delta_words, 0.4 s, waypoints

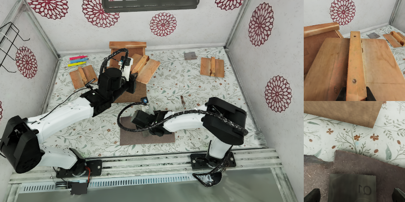R -40 808 406, -22 75 63, 95 2 31, 86. L -93 611 521, 41 34 84, 90 0 -44, 19. Camera 861, -2 85 53, 100 2 0

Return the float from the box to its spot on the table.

R right 25 up 30 ccw 7 tipleft 1 open 1 L left 4 up 22 away 4 tipaway 3 cw 5 tipright 2 close 19
